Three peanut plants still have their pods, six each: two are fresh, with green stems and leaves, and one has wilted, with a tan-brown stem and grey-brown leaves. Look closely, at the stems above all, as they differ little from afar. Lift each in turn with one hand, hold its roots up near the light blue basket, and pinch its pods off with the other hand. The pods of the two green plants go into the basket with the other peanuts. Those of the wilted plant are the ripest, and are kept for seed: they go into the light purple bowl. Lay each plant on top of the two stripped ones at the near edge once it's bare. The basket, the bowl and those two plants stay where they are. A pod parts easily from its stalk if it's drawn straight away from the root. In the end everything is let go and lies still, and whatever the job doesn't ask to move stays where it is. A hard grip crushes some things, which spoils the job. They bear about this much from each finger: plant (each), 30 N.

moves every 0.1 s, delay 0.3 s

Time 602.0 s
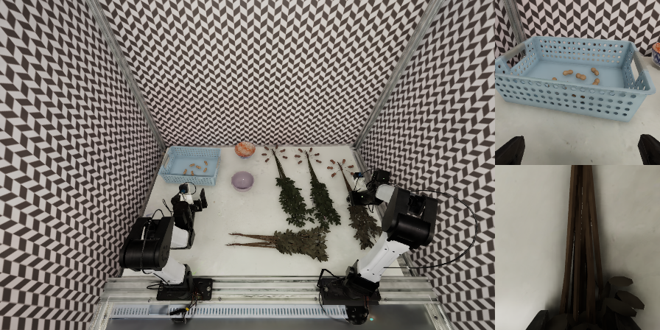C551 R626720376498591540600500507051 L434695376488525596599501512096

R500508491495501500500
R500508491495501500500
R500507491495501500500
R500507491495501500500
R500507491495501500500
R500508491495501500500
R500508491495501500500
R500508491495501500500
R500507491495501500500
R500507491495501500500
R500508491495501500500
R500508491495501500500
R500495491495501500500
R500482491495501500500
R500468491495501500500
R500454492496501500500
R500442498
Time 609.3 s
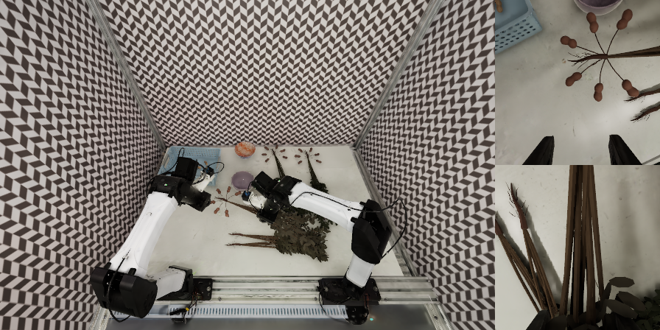C551 R516693344478597510539499592051 L457671350513593533587506450044

R487481503502498509500 L498497494498499501495
R493488500501499505500 L498497494
R498492499501499503500 L498497494
R500493499 L499497494
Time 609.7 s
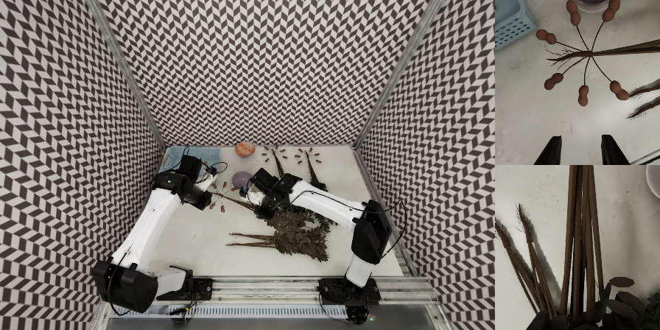C551 R512688346472595513539499592051 L458671350512594531586506449033

R500493500 L499497495
R500496500 L499498497
L500499498
hold
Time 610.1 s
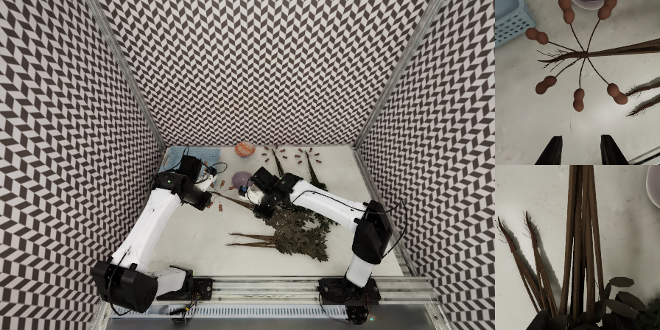C551 R510687346469594513538500593051 L458671349511595530586505449033

R501502500
R501502500
R501502500
R501502500
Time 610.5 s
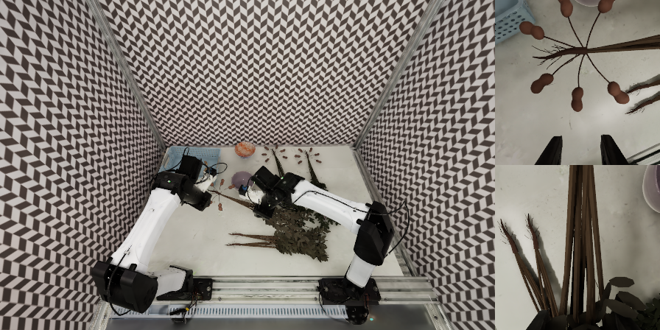C551 R510686346468594514538499593051 L458671348511595529586505450033

R501502500
R501502500
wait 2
L500512505
L501524510
L502538514
L502547515
L502543517
L503537517
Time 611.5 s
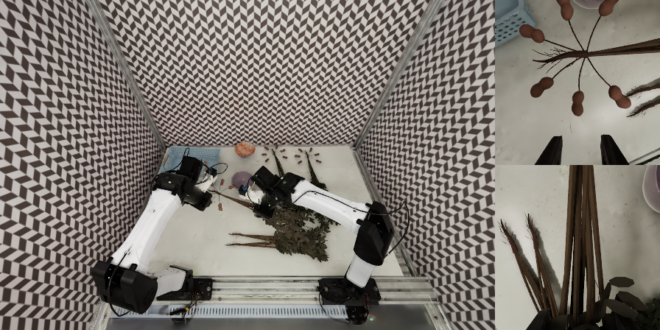C551 R510686346468594514538499593051 L458673349511595530586506450033

L502524514501500500495
L500515509501500500495
L499511505
L498511502
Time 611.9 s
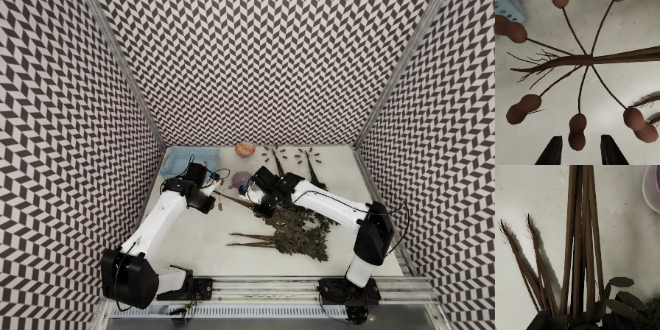C551 R510686346468594514538499593051 L459684352511595529586505449032

L498512500497500501500
L497512499497499501500
L498511498497500501495
L499507498498500501495
